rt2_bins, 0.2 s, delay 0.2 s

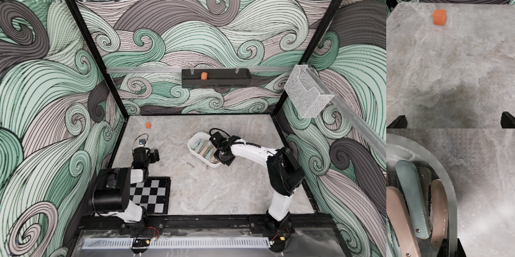R 321 -111 58, 24 -7 -97, -64 -76 -11, 5. L 379 332 63, 85 9 -52, 11 -99 1, 93. Camera -125 58 876, 64 0 -76, -1 -100 -1

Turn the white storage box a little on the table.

0 137 123 127 128 128 154 255 128 128 128 128 128 128 0
